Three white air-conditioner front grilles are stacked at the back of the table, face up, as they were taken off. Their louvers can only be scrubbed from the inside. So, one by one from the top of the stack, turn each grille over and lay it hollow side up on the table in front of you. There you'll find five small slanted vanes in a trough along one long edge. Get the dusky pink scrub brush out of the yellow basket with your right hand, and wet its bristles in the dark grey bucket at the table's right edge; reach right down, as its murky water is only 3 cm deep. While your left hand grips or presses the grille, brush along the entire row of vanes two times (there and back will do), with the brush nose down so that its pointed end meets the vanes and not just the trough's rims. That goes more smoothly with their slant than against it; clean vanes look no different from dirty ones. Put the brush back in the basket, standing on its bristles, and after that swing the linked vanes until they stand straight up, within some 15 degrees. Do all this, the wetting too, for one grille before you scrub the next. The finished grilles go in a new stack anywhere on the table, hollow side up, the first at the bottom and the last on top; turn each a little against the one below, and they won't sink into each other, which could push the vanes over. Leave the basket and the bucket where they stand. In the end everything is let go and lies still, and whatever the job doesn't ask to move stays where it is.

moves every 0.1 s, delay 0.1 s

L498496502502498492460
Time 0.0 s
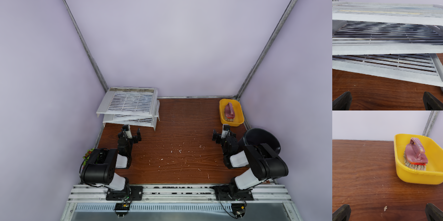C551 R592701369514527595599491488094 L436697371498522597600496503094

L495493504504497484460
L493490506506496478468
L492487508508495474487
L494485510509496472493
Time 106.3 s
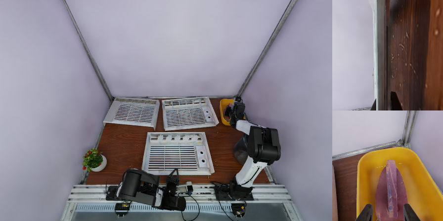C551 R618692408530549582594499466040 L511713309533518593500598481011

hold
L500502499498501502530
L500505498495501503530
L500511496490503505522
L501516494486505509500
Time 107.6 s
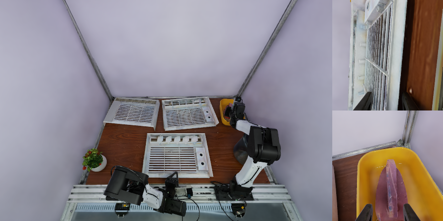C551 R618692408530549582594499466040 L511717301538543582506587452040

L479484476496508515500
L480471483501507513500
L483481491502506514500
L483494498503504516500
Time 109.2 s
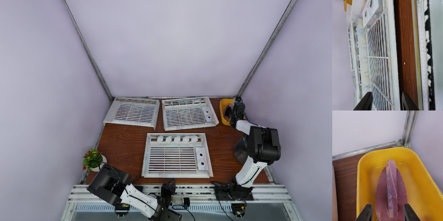C551 R618692408530549582594499466040 L505708292540550577492586449040

hold
L497478502498498493500
L493456504496497487500
L488446509494492482500
L484447512492488479500
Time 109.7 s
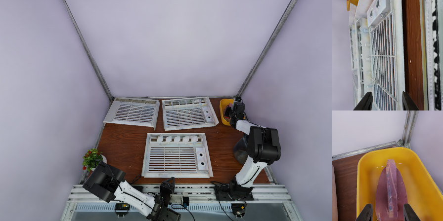C551 R618692408530549582594499466040 L504699292543549576501584445040

L478465517492484483500
L473477521492481487500
L472483522491480487500
L473485521490479486500
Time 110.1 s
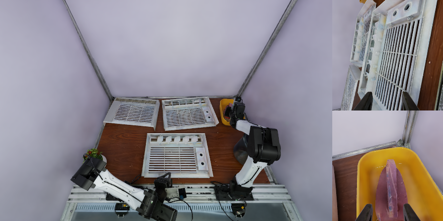C551 R618692408530549582594499466040 L499689297540549578522577440040

L473486520489479485500
L473487519488479485500
L473489519488479484500
L474491519488479484500
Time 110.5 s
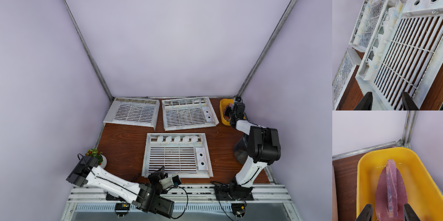C551 R618692408530549582594499466040 L492685302531553579544565439040

L474495518488479485500
L475497517488480485500
L476501516488480485500
L476503516488480485500
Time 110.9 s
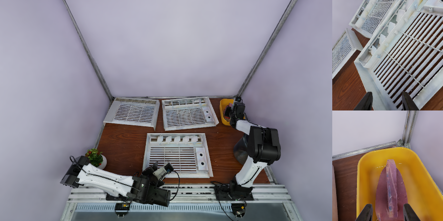C551 R618692408530549582594499466040 L484684308523558578566550443040

L476508516488481486500
L476513515488481486500
L476518514488482487500
L478520513488482486500
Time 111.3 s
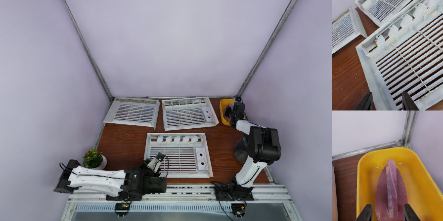C551 R618692408530549582594499466040 L478685314516563576581536453040

L480521513488482485500
L482521513488483485500
L484521513488483484500
L485521513488484484500
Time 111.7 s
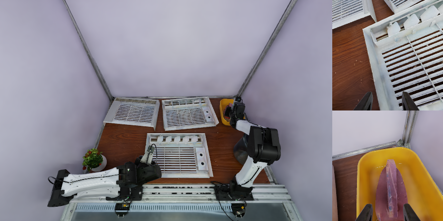C551 R618692408530549582594499466040 L468690320509571570594516472040

L488520512489487485500
L492518510491490487500
L496515507493493489500
L501510504495497491500
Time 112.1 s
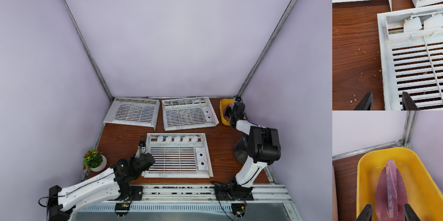C551 R618692408530549582594499466040 L462695323506577564599502488040

L501508504496498492500
L501508504497498493500
L499508505497497494500
L498508505498497494500
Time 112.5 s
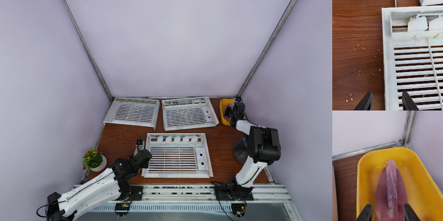C551 R618692408530549582594499466040 L461697325507579560600496493040

L498507506498496494500
L498508506498496494500
L500506505499498495500
L501505503499500496500
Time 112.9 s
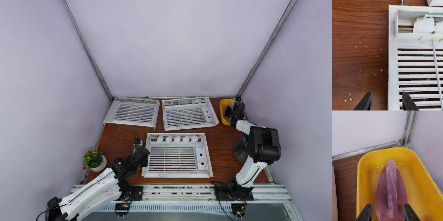C551 R618692408530549582594499466040 L459699326507581558600492499040

L503504502
L503503502
L503503502
L502503502
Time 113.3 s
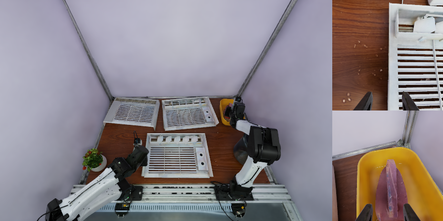C551 R618692408530549582594499466040 L460699326509581557600490498040

L501502501
hold
hold
hold
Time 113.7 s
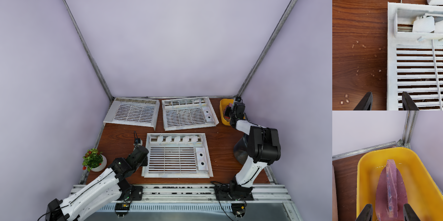C551 R618692408530549582594499466040 L460699326510581558599490497040

hold
hold
R504513506 L500510507
R508526511498500500500 L501519513
R508527511 L502519513
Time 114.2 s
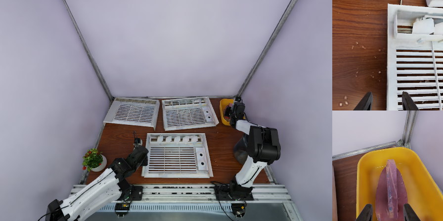C551 R618693409530549582594499466040 L459701327509581558599489498040

R510527510498500500500 L506517514
R509519511 L509510516503502498500
R509514513502499500500 L508510516503501498500
R508513511 L507509514
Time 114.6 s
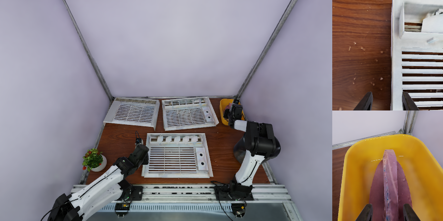C551 R620704411530553579594499465040 L459708331508582557600491499040

R506507507 L506504510502501498500
R504501505 L506503509
R503497503 L505504508
R502497503 L504506508
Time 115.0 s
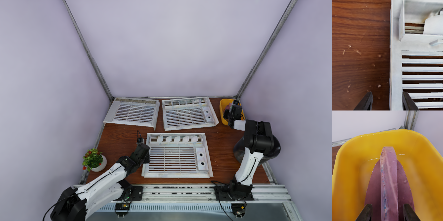C551 R621707413529553580594500466040 L460711333508582557600491499040

R502498502 L503507508
R503499501 L503507508
R502500501 L503506508
L504505507
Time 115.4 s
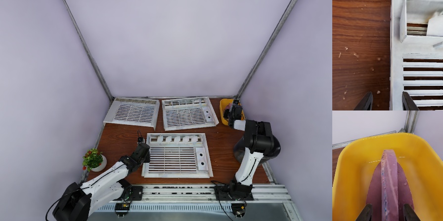C551 R622706414529552580594499466040 L460714335508582556600491499040

L504503505
L503501503
L502500502
hold
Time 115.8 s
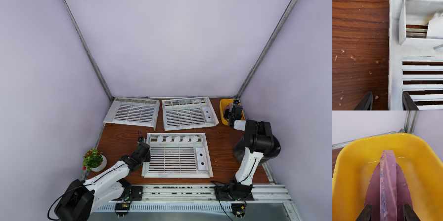C551 R622706414529552581594499466040 L461715336509582557600490498040

hold
hold
hold
R500500500500500500460 L500501500499500500460
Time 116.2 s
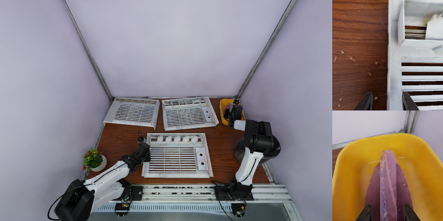C551 R622706414529552581594499466040 L461715337509581557599490498040

R500500500500500500460 L500500500500500500460
R500500500500500500483 L500500500500500500483
R500500500500500500483 L499500500500500501495
R500500500499500500483 L499500500500500501495
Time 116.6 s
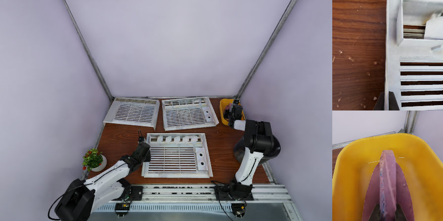C551 R622706414529552580594499466018 L462715337510582557599489498006

L499500500500500501495
R500486499
R500472499
R500458498
R500445496
R500434495503500499490
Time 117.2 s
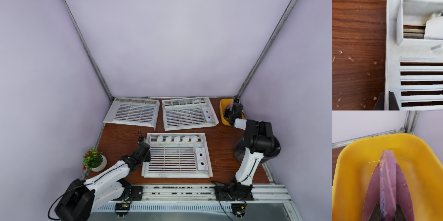C551 R622704414529555578594499466018 L462715337510582557599489498006

R500442497504500499490
R501445493503500499490
R501448489
R501445486
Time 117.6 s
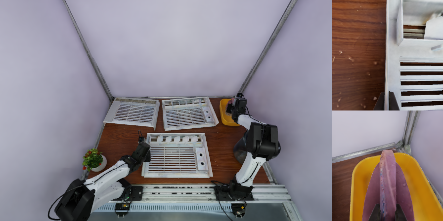C551 R622691414529554579594499467018 L462715337510582557599489498006

R501449489
R501447482502500500490
R502451474500500501490
R502451466498500501490
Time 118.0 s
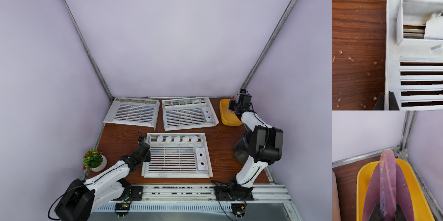C551 R622679410528556578594499467018 L462715337510582557599490498006

R502456473
R501457471500500500490
R500460468498499501490
R501460461497499502490
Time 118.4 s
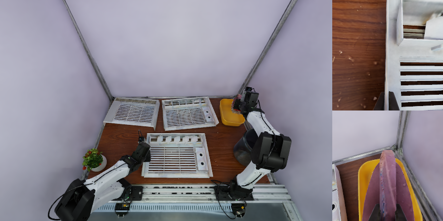C551 R623671403528558577594499466018 L462715337510582557599490498006

R501463468
R500461466499500501490
R499463464498499501490
R500463458496499501490
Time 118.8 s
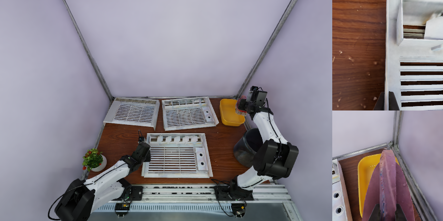C551 R625662394527562574594500466018 L462715337510582557599490498006

R501463453496499501490
R500464450496499501490
R498468449495499502490
R496478462496499502490
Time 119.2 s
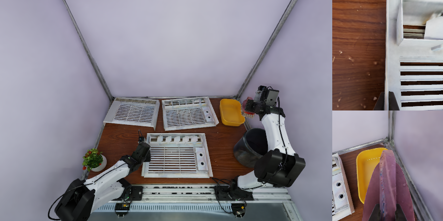C551 R627653381527566571594499465018 L462715337510582557599490498006

R495483461496498502490
R496487457495498502490
R497485450494498502490
R498483446495498502490
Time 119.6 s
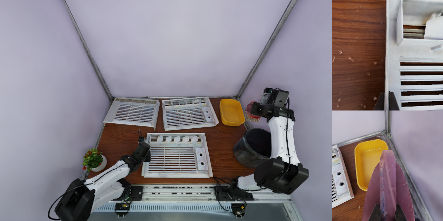C551 R628651372525570567594500465018 L462715337510582557599490498006

R496483446495498502490
R494488447495497502490
R493492448494497502490
R492495447494496503490
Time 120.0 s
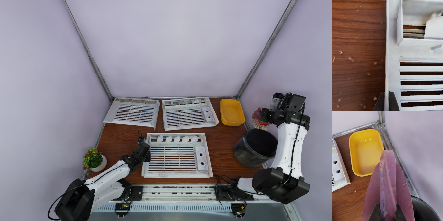C551 R631648355525575562593500464018 L462715337510582557599490498006

R492495449494496503490
R491495449493496503490
R490496450493495503490
R489497451493495503490
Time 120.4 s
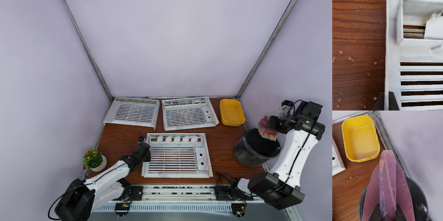C551 R634647341523579556593499462018 L462715337510582557599490498006

R489514465488495506490
R488528481483495508490
R488527492486495508490
R493533500484497508490
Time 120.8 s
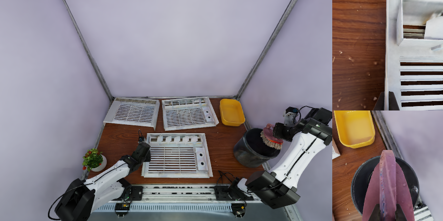C551 R634652334517587547594500465018 L462715337510582557599490498006

R495536503483498507490
R495537505483499507490
R496543502485501506490
R496546497487502505490
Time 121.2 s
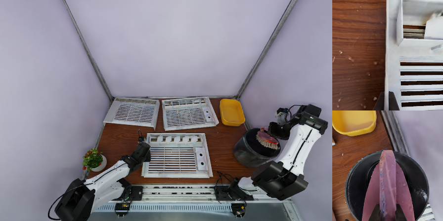C551 R634661337511593535595501468018 L462715337510582557599490498006

R496546498489502504490
R498546500493501502490
R499543500497501500490
R498540497
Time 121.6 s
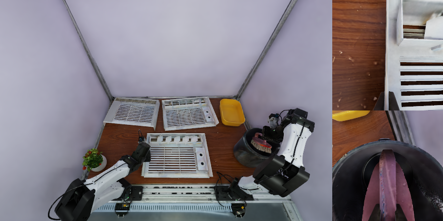C551 R634677337507597525594502467018 L462715337510582557599490498006

R497524498
R498516499
R497513499502501498490
R495516496
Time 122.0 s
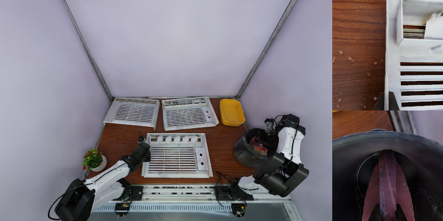C551 R634686337507597525594502467018 L462715337510582557599490498006

R495514496
R495511496
R495509496
R495508496
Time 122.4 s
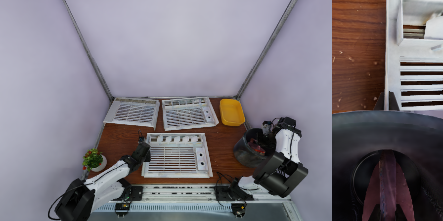C551 R634690337507597525594502467018 L462715337510582557599490498006

R495507496
R495507496
R495506496
R494503496
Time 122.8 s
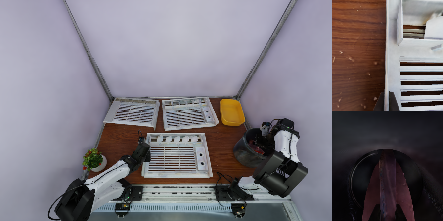C551 R634693337507597525594502467018 L462715337510582557599490498006

R495500497
R495499496
R494499496
R494499497
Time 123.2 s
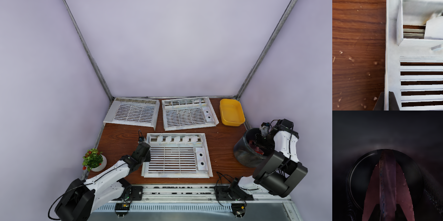C551 R634694337507597525594502467018 L462715337510582557599490498006

R495499497
R496499497
R497501497
R497502497
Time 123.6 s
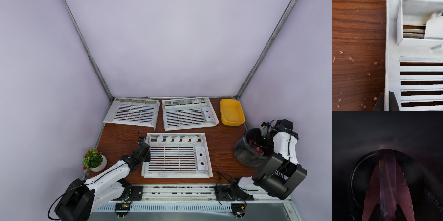C551 R634693337508596526594501466018 L461715337509582557599490498006

R497502497
R498501497
R499500498
R499500498
R499501498
hold
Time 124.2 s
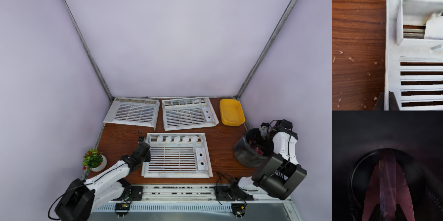C551 R633693336508596526594501466018 L461715337509582557599490498006

hold
hold
hold
hold
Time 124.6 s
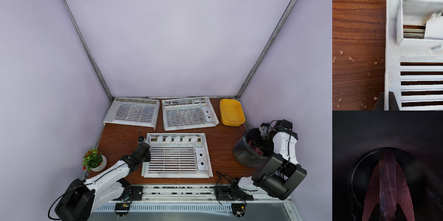C551 R633694336508596525594501466018 L461715337509582557599490498006

R500476500
R500452501
R501430502
R501423502502500498490
R495432491504500499490
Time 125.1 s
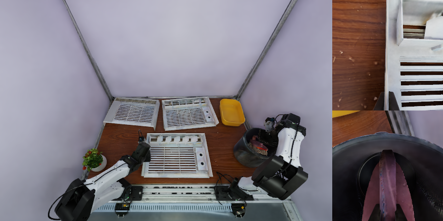C551 R634674338511595529594500466018 L461715337509582557599490498006

R493439485509500498490
R490445479514500497490
R488444476520499495490
R479444482522496493490
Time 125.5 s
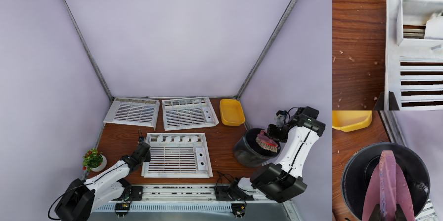C551 R633657331516591539593499463018 L461715337509582557599490498006

R472447489523494493490
R463465502515492496490
R458480511509491499490
R464492515504493501490
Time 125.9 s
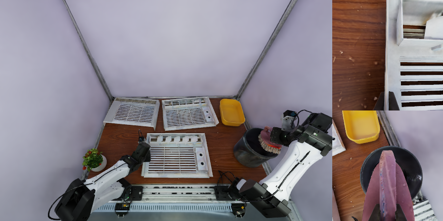C551 R621645328519582554595498469018 L461715337509582557599490498006

R468497513501497502490
R469499510499500502490
R478500508
R478500507499503501490
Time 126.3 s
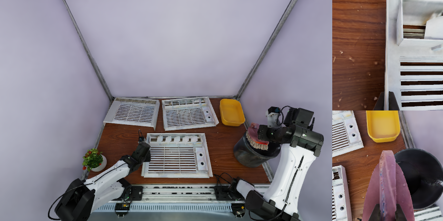C551 R608644331511583555598500480018 L461715337509582557599490498006

R476500508499504501490
R467500511499502501490
R466499511500503501490
R468499512500504501490
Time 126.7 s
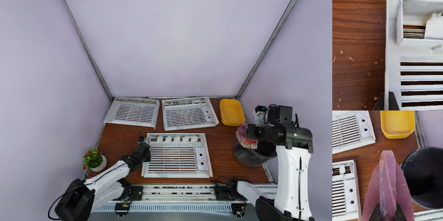C551 R595645333507585553599501485018 L461715337509582557599490498006

R468499513500505500490
R480497513500506500490
R478496514501506500490
R475495514502506500490
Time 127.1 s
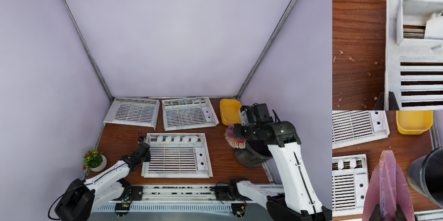C551 R585647335506587549599500487018 L461715337509582557599490498006

R470496514502503500490
R468499515502503501490
R467500516502504501490
R462501516502502501490
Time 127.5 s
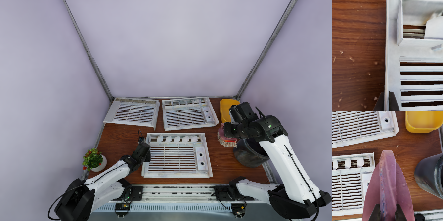C551 R572649336504588546600500491018 L461715337509582557599490498006

R473498516503503501490
R473499516503503501490
R469500517504503501490
R459502517503500502490
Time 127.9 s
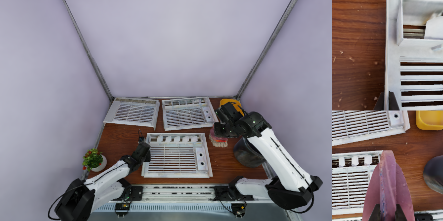C551 R564652338504590544600499493018 L461715337509582557599490498006

R467502517503501502490
R467501518504502502490
R464501518504501503490
R456503519504499503490
